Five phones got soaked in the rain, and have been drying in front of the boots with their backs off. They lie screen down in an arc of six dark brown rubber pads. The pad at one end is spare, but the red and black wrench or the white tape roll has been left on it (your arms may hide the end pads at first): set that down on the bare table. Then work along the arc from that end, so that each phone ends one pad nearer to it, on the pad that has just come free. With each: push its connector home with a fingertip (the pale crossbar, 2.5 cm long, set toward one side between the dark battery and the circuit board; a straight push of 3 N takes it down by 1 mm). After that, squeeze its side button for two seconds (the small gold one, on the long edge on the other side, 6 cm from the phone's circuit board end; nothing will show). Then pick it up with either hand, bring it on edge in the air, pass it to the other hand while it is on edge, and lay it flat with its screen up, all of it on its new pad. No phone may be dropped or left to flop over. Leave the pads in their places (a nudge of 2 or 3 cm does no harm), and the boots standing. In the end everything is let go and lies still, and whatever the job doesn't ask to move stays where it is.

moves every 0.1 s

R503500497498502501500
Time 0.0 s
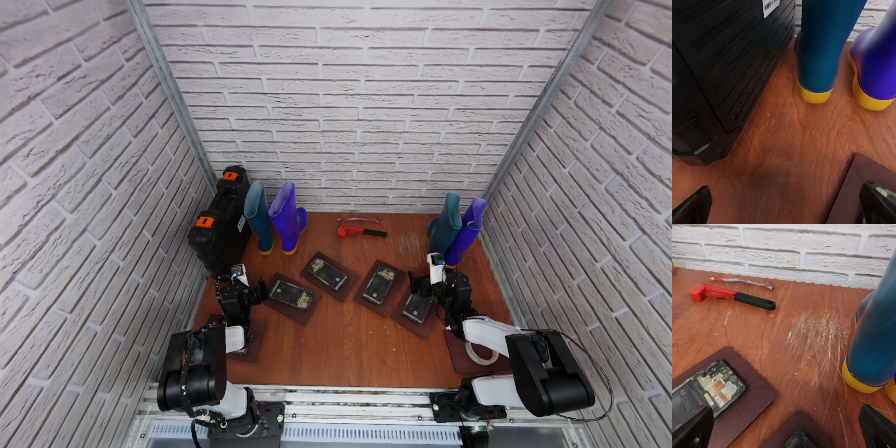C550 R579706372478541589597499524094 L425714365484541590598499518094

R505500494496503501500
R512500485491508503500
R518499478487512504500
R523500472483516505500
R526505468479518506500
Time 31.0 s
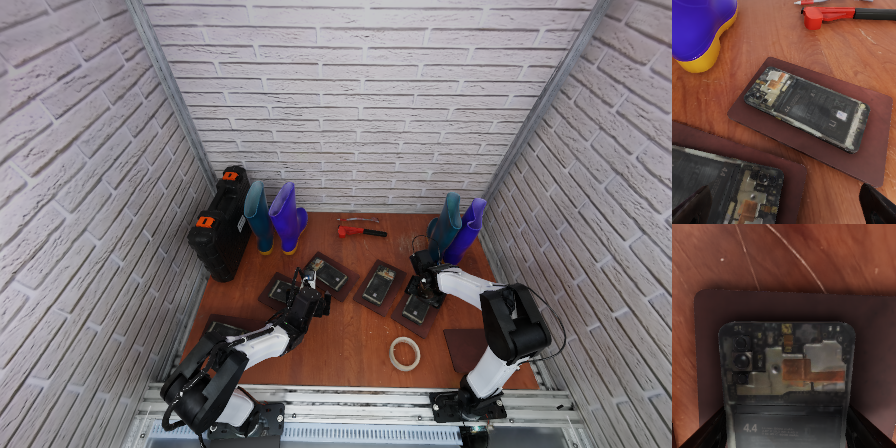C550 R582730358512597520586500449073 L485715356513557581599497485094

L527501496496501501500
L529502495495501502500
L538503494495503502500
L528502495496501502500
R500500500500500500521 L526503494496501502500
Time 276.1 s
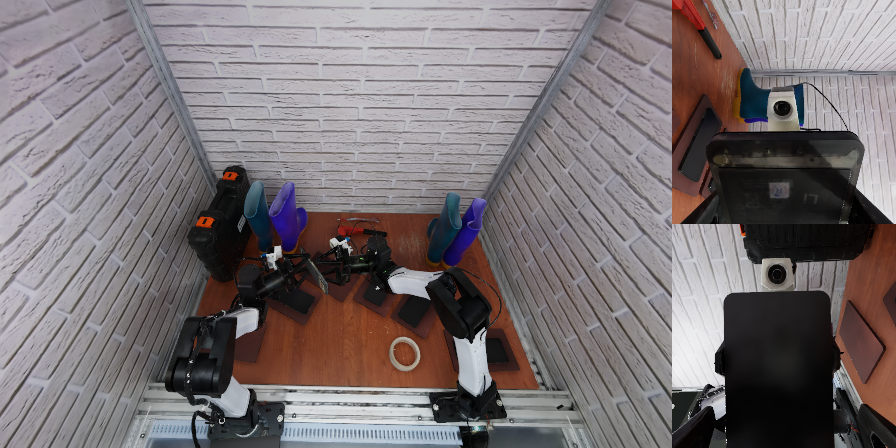C550 R490685358401502485503600498092 L483684365581501558500400502073

R516496498
R515496497
R515496498
R515495498
R513495498
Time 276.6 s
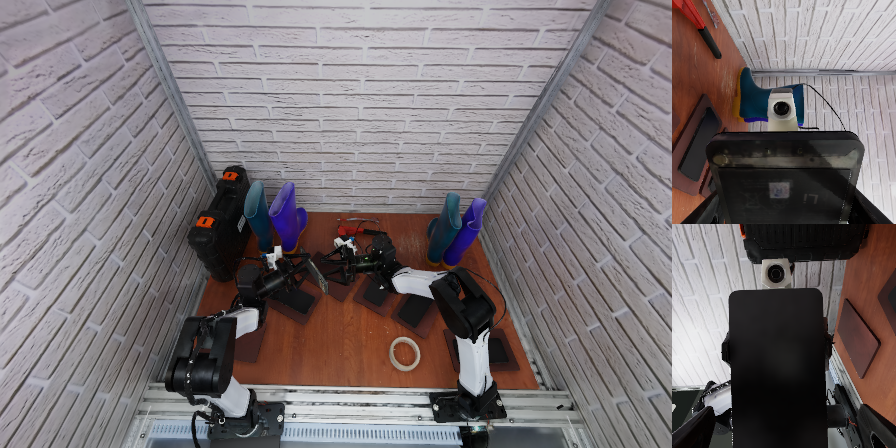C550 R494685359401503485503600498092 L484684365581501558500400502073

R510495497
R507495496
R506496496
R506496497
R505496498
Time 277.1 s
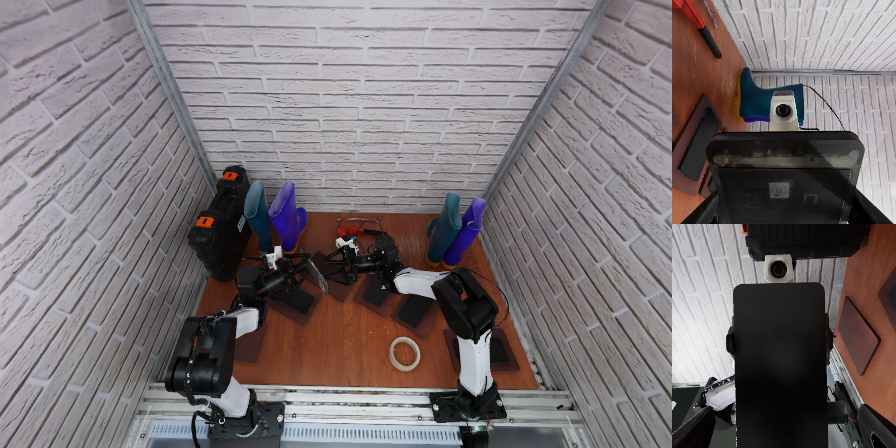C550 R495684358401502484502600498092 L484684365581501558500400502073

R504497499
R502499499
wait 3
R497501501
R495501500
R488501500
R484501501
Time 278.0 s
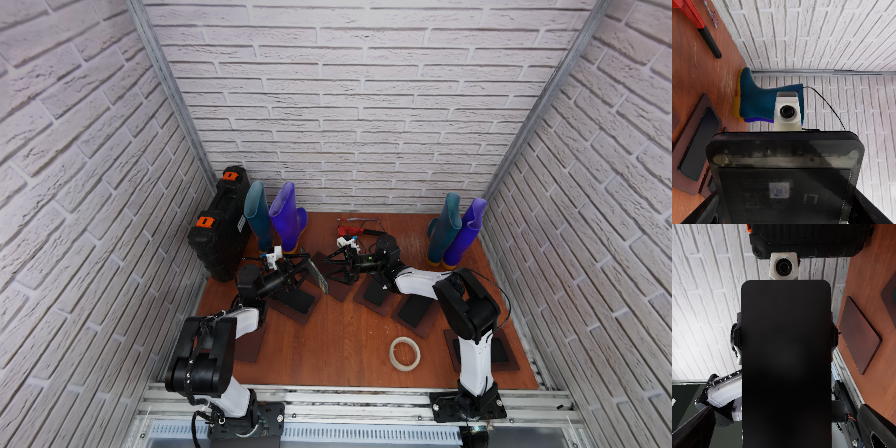C550 R496683358401502484502600500092 L484684365581501558500400502073

R483500501500501500500
R481501501
R483504503
R484506505
R484508506
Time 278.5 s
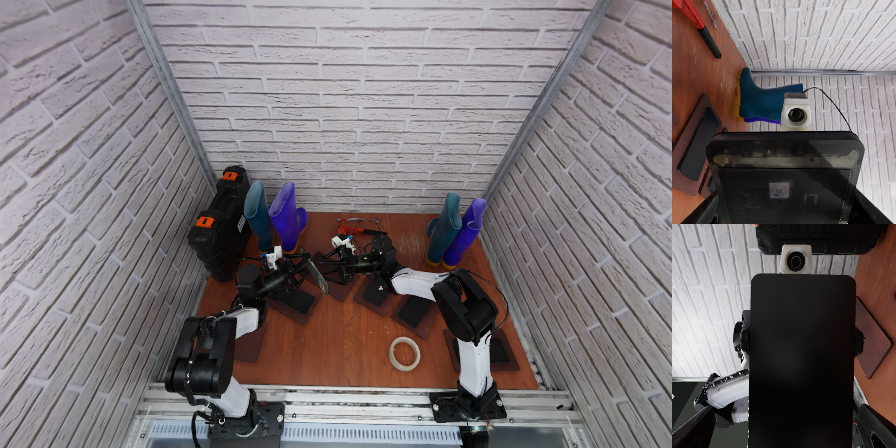C550 R492680356401500483500600502092 L484684365581501558500400502073

R483510506
R483513505497501498500
R486514505497501498500
R489514505497502498500
R491513505497502498500
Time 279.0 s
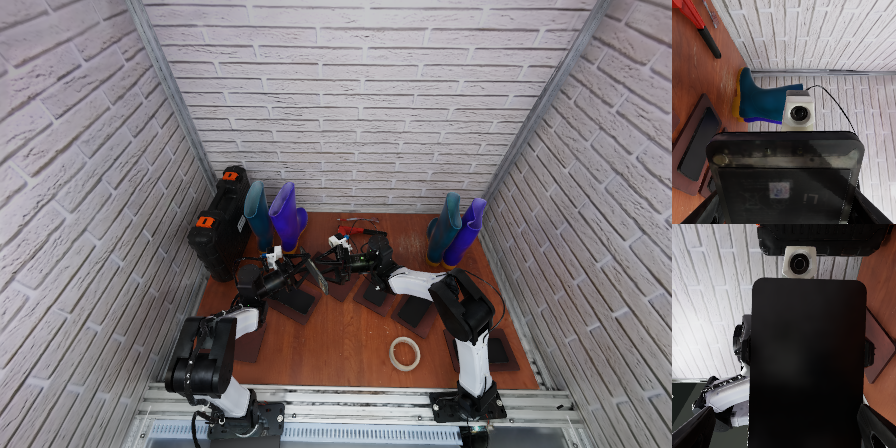C550 R489680356401500483499600503092 L483684365581501558500400502073

R491513505497501498500
R492513505497501498500
R492512504497501498500
R493511503497501498500
R495507501
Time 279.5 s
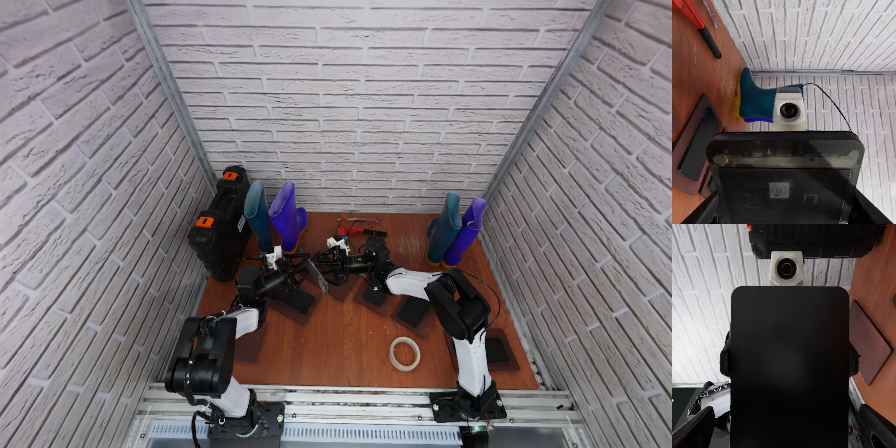C550 R488683357401501484501600501092 L483684365581501558500400502073

R498502502
R500499503
R501499502
hold
hold
hold
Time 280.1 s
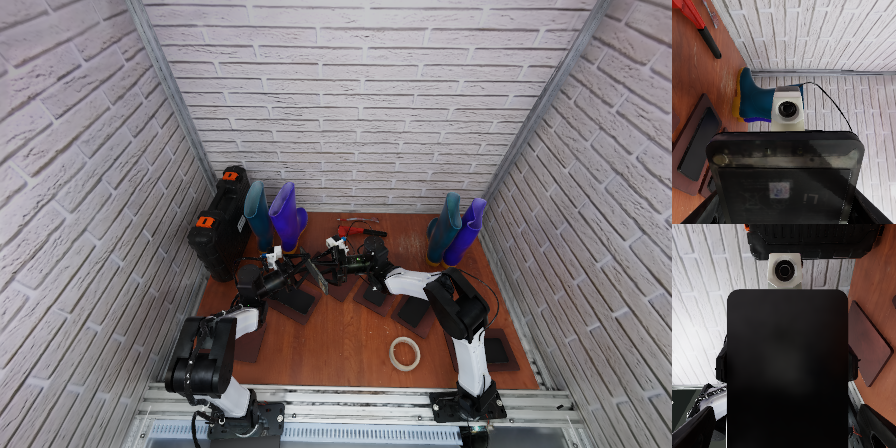C550 R487683357401501484501600500092 L483684365581501558500400502073

R501500501500500500467
R501501500500500500467
R501500500500500500482
R500500500500500500487
R500500500500500500487
R500500499500500500487
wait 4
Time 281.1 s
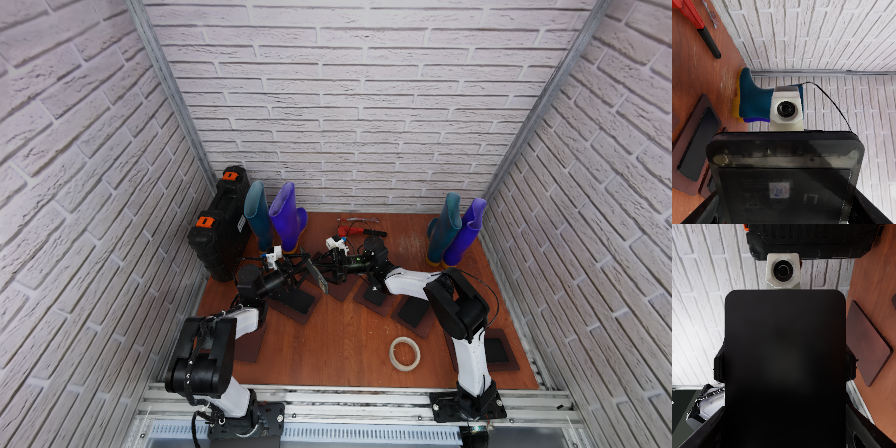C550 R487683357401501484501600500073 L483684365581501558500400502073

L500500501500500500522
L500500501500500500522
L500500501500500500516
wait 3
L494501497
L489501493
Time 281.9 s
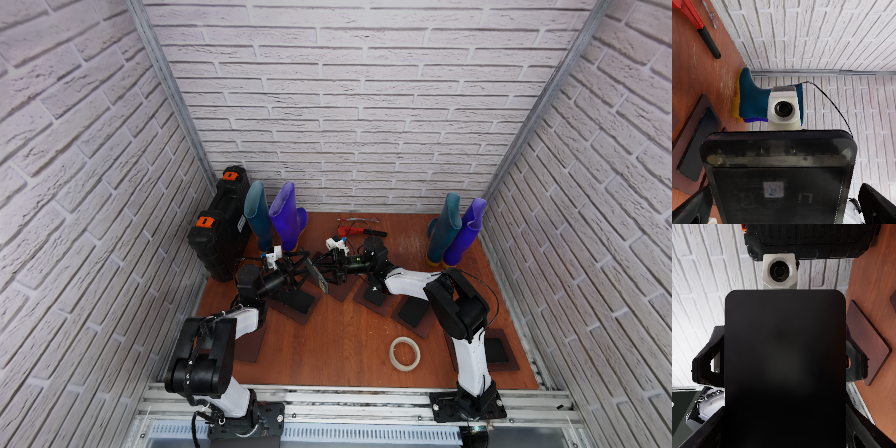C550 R487684357401502484502600499073 L483684365581501559500400502093

L478501484
R501498500 L469502476
R500497500 L475504477
R501500501503500500490 L483504479499504500500
R501502503504500498490 L489506481498505500500
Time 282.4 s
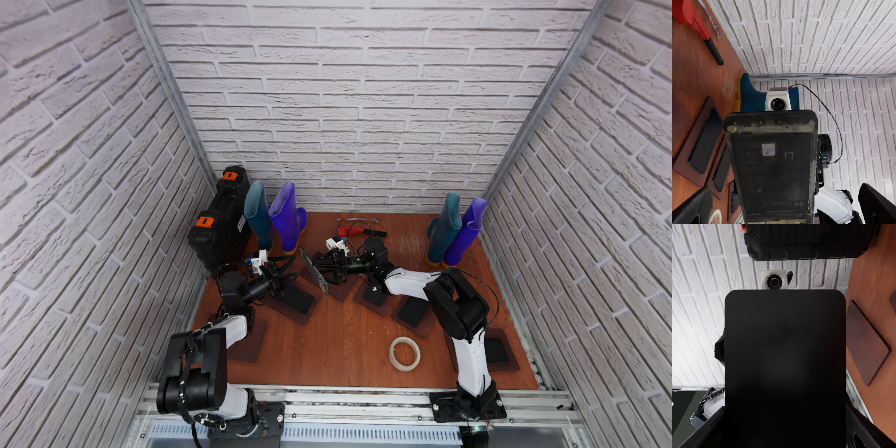C550 R487684357401502484502600500073 L473682360580500560499400500093

R503508507509502494490 L493507484498504500500
R504514510512503490490 L496506489498503500500
R506515514516503486490 L501506492498503500500
R507512517520503484490 L501507493497503500500
R507507517523502483490 L501507494497502500500
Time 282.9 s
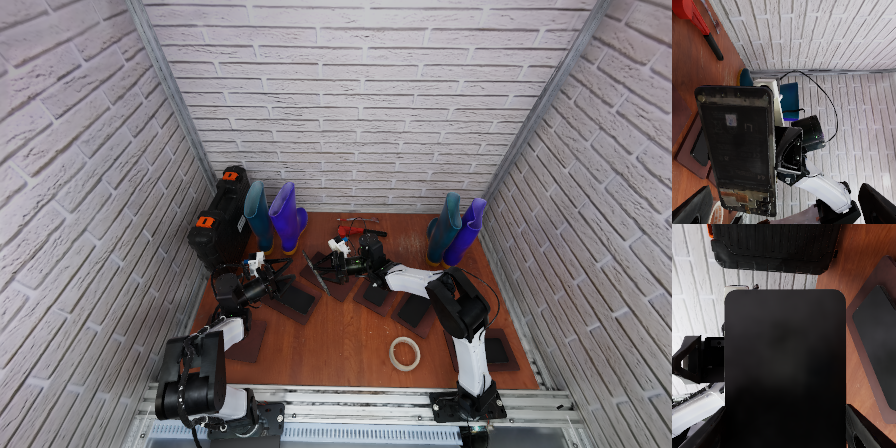C550 R488693361402516489515598511073 L471682358581500559499400500093

R508507514523501482490 L501507495497502500500
R509507511523500481490 L500507496
R510507511522499480490 L500506498
R511506511522498480490 L500504499
R510505511521497480490 L500503499
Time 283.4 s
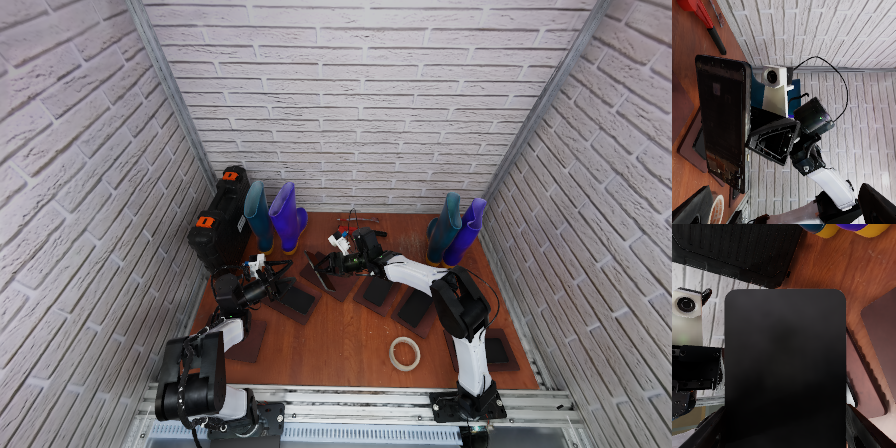C550 R491700368410543499539584537073 L472683356582501558499400502093

R510508510520495479490
R510512509518495478490
R510517509517494477490
R510524508515494476490
R509528505514493475490
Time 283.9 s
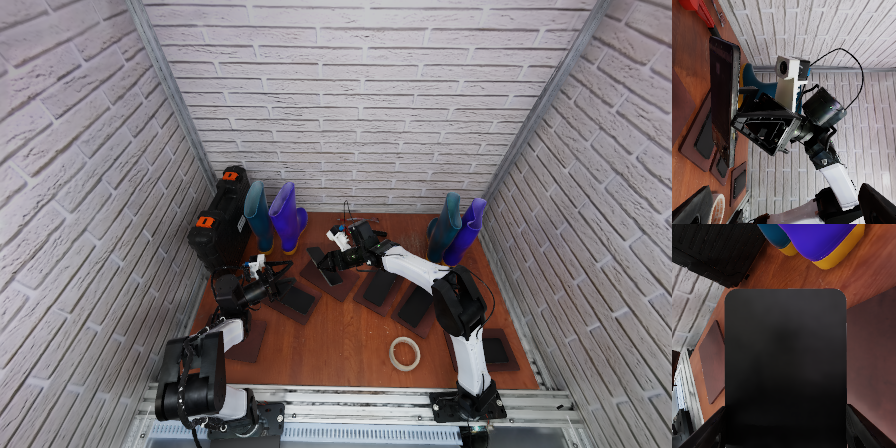C550 R495704374423563510556560557073 L472683356582501557499400503093

R508526504513492475490
R508523504513490476490
R508520505513490476490
R509520505513489476490
R510522505512489475490
